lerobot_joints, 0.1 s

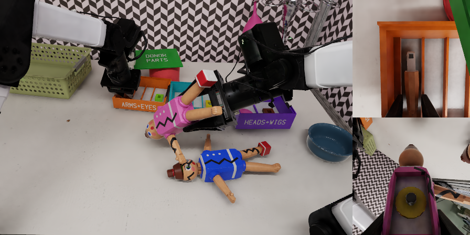R joints 22 74 44 -20 -53 98, 233 -68 160, 6 88 -47, -81 -23 -54, 60. L joints -26 130 103 -40 -7 -16, 481 91 30, 39 -5 -92, -16 -99 -1, 22. Camera -157 -24 480, 76 -5 -65, -4 -100 3
{"right_j1.pos": 21.6, "right_j2.pos": 73.6, "right_j3.pos": 44.2, "right_j4.pos": -20.4, "right_j5.pos": -52.7, "right_j6.pos": 97.6, "right_grip.pos": 64, "left_j1.pos": -26.4, "left_j2.pos": 129.7, "left_j3.pos": 102.7, "left_j4.pos": -40.4, "left_j5.pos": -7.5, "left_j6.pos": -15.8, "left_grip.pos": 24}

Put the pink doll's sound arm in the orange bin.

{"right_j1.pos": 21.6, "right_j2.pos": 73.6, "right_j3.pos": 44.2, "right_j4.pos": -20.4, "right_j5.pos": -52.7, "right_j6.pos": 97.6, "right_grip.pos": 20, "left_j1.pos": -26.0, "left_j2.pos": 126.0, "left_j3.pos": 103.9, "left_j4.pos": -41.7, "left_j5.pos": -7.7, "left_j6.pos": -14.7, "left_grip.pos": 23}
